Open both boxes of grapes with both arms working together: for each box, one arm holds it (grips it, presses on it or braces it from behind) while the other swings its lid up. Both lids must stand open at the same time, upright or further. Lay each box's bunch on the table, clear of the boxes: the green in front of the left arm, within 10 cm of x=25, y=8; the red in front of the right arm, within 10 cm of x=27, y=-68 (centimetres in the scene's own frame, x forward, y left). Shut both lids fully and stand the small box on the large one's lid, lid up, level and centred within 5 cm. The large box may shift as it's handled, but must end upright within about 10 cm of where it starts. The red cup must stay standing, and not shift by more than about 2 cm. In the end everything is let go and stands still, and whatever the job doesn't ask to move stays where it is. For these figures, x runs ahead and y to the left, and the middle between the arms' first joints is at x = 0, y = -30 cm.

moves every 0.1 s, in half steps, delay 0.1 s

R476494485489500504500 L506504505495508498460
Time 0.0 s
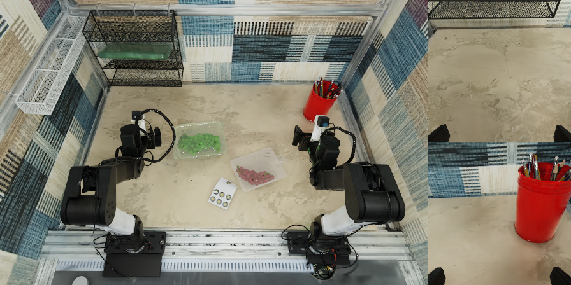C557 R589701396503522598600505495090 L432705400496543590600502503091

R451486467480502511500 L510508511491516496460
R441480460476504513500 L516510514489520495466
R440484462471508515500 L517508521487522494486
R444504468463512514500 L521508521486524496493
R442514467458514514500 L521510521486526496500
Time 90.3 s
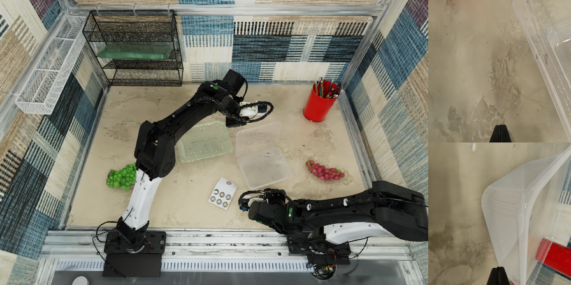C557 R547723342496559580496420559000 L530694397554582518497523403000

R486502516 L509498471
R484502517 L506488472
R484502517 L507472475507498494500
R486500511 L509456465510498493500
R489496506 L514442456510498492500
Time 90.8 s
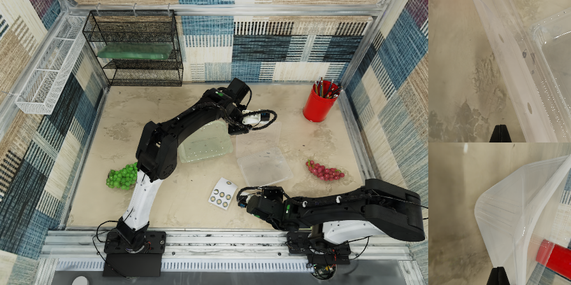C557 R546725345498560580496420560000 L532700392551585514496519402000

R490496502 L519436445510498492500
R493496501 L519440438509498491500
R495496502 L517450439508498493500
R495496502 L514460440507498494500
R495496502 L514468445507496494500
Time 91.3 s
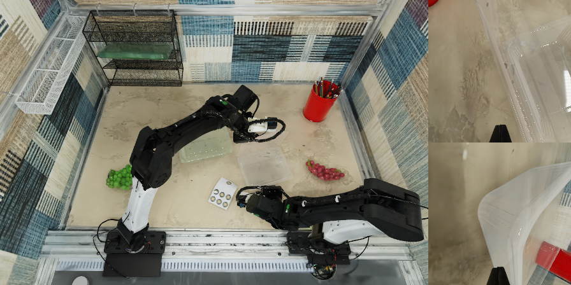C557 R545725346497560580496420560000 L536696380552584516495521402000

R497496501 L513472442506496492500
L512476444506496492500
L514478445506496492500
L517482448509496491500
L517490448509496491500
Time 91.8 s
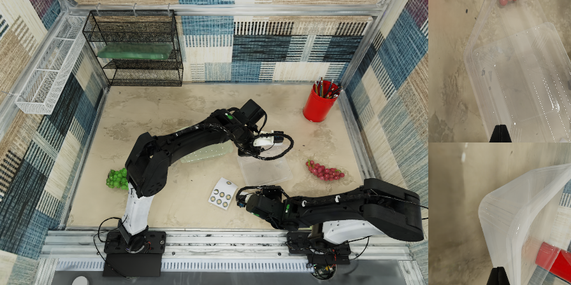C557 R545725346496560580496420560000 L539698368551585515495521402000

R499498497 L515500452507496490500
R501498494 L515504456507496490500
R501498492 L514510465507494490500
R505498489 L513514466508494488500
R506498487 L512516475508496488500
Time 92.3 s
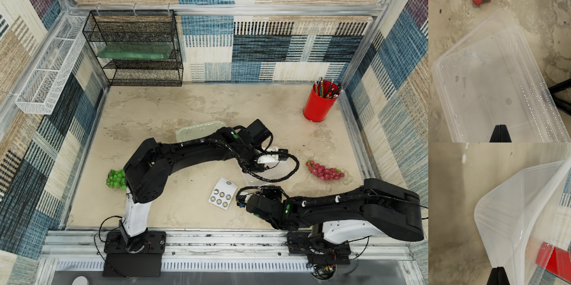C557 R545725345496560580497420560000 L542706356550585515495520402000

R510498487 L511516481508496488500
R512498488 L512508492508496486500
R514498489 L512506497508496486500
R514498489 L509508500508496488500
R514498489 L505516498506498492500
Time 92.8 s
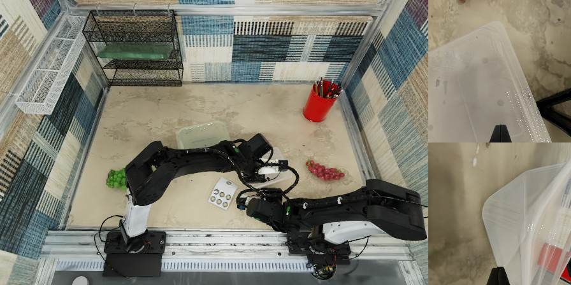C557 R545725343494560579497420560000 L544713352552584517496522403000

R514496489503504497500 L497516497
R516496490503504497500 L491516496
R516494490503504497500 L485516493
R513494491503504497500 L484516493
R513496491504504495500 L484516493
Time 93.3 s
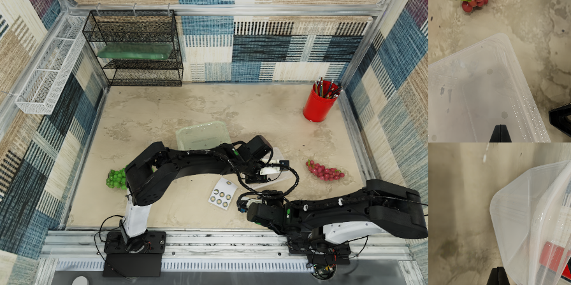C557 R545725341494561579497421561000 L546713353556581519497525403000

R513494491504504495500 L484516493499498506500
R512494492504504495500 L484494493499498506500
R511494494503504497500 L484478493499498508500
R509492495 L484466493497500507500
R508492497 L487464494
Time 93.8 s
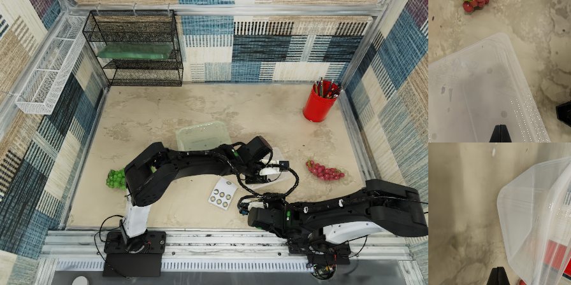C557 R547725339495561579497421561000 L545713352555581520498525403000

R505490498505502498500 L493454497
R505490498505502498500 L497446501
R505490498505502498500 L503440503
R504490500505502498500 L506434505504500491500
R504490500505502498500 L512428508505500489500
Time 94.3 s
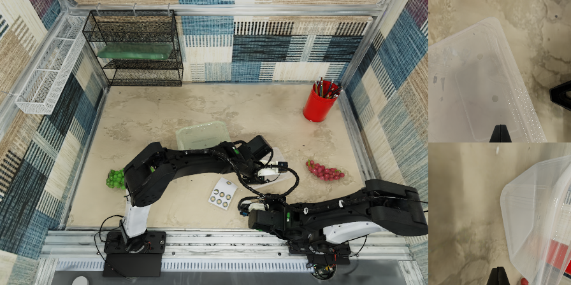C557 R547726338495561579497421561000 L542713351549585517496521402000

R504490500505502498500 L517422512508500486500
R504490500506502496500 L520416514509500484500
R504490500 L519420511507500484500
R504494500 L519426511507500484500
R506500501 L519432511507500484500
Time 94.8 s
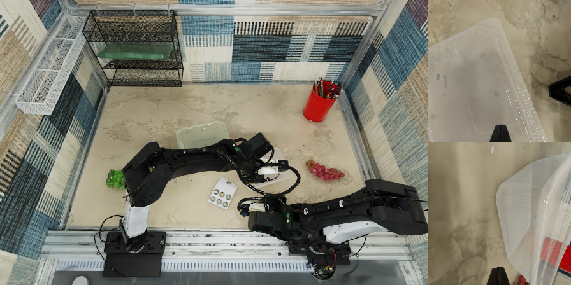C557 R547724338496559580497420559000 L541710351548586516496521402000

R504502500 L519436511507500484500
L519436511507500484500
L521436512507500484500
L519442511507500485500
L513460506505500489500
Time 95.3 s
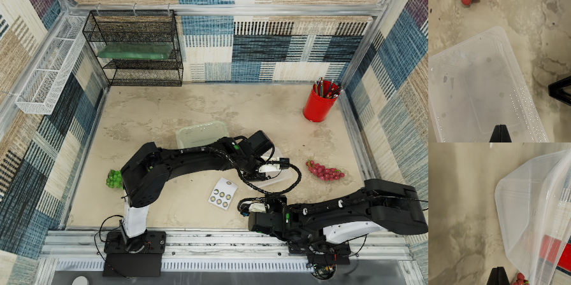C557 R548724338497559581497419559000 L543705351551584518497523403000

L505488502
L500506500
L500510500
L500510500
L500510500
L501510498
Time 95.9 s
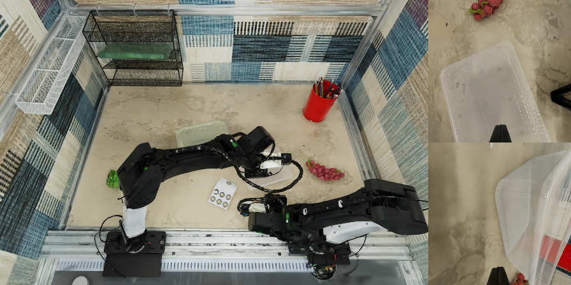C557 R548724338497559581497419559000 L544701352554582520498525403000

L501512498
L498512499
L499512497
L497512497
L497512497
L498510499
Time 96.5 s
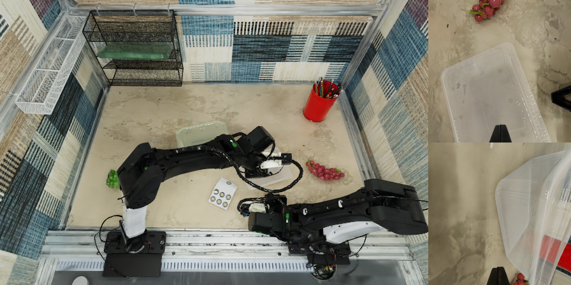C557 R548724338497559581497419559000 L544701352555581520498525403000

L500508500
L500506500
L500506500
R501496503503496499540 L473492501499490497500
R504492506505494498540 L445480501498482495500
R507488508508492497540 L420462503500474491500
R509490509508494497525 L439438509504476486500
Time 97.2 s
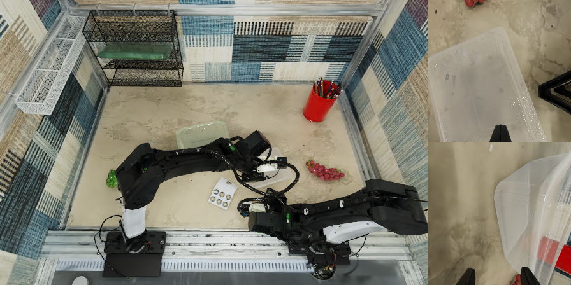C557 R547724338496559581496419558040 L541705350552584518499522402000

R513488510509494495516 L439424523508472482500
R515488511510494493500 L433436527508468482500
R516486514511494494500 L412454524506464487500
R515490511509496495500 L433460522505470489500
R514490513510496493500 L435458528508470488500
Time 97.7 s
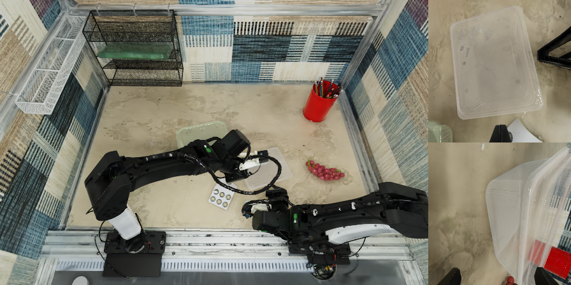C557 R548721339492555583492417555064 L527699350553581525515520403000

R514488513510496493500 L428466529507470485500
R516486514511494494500 L407472530506466487500
R512488512511496496500 L428468529508472488500
R510490511511496496500 L434464529508472486500
R509492513510496493500 L429470529508470486500
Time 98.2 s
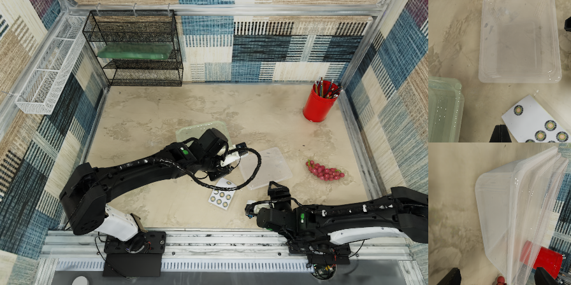C557 R549719340489551585487414550064 L512696354553578535534518408000

R510492516511496494500 L410476529506466487500
R509492515508498497500 L429474525507472490500
R505494513505498498500 L432470524508474488500
R502494514 L426476523505472489500
R501498513 L407482526505468489500
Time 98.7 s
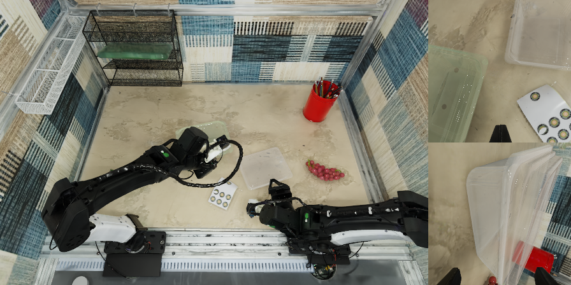C557 R550718342488548587484413546064 L498694358550574544550516415000

R500500511 L429478521504474491500
R498504510 L432480513504476491500
R495506511 L428484513502476490500
R494506513 L410490514500472489500
R491506509 L430486510501478492500
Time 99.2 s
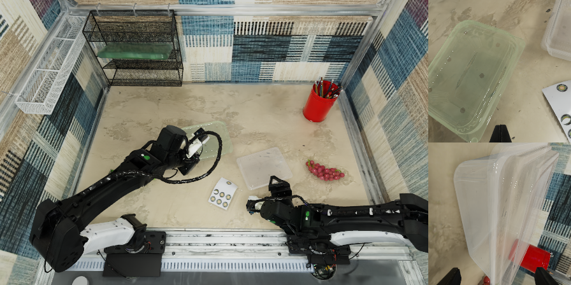C557 R551716345490546588483412544064 L482693363545571554566514426000

R491506509 L436486506500480489500
R491508509 L431490506500480489500
R492508512 L412492510499474488500
R492508507 L434490505501480492500
R490506508 L439488503501484492500
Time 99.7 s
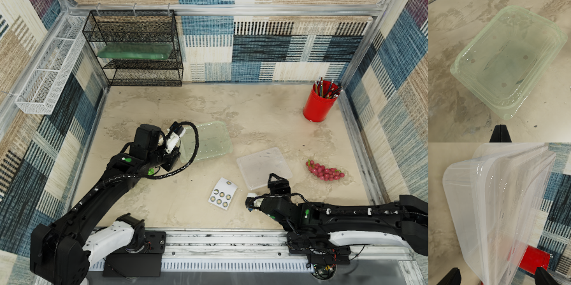C557 R550716347490546588484412544064 L466692367538569562580509441000

R491506509 L435490503501484492500
R492504514 L420490507500478491500
R491504509 L439490503502484495500
R491506505 L454490499502490495500
R493506501 L461490500502492495500
